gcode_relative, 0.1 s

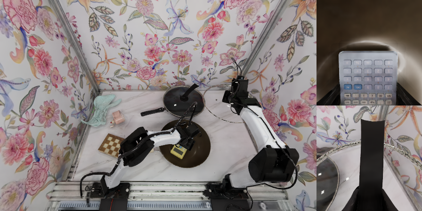R 433 -367 278, 73 -34 -60, -39 -92 5, 33. L 272 -107 29, 33 -21 -92, -54 -84 0, 80. Camera -129 43 885, 63 1 -77, 1 -100 -1

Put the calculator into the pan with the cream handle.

T1 G91 G1 X0.0 Y0.0 Z0.0 A0.0 B0.0 C0.0 S0.0
T2 G91 G1 X0.0 Y0.0 Z0.0 A0.0 B0.0 C0.0 S45.1
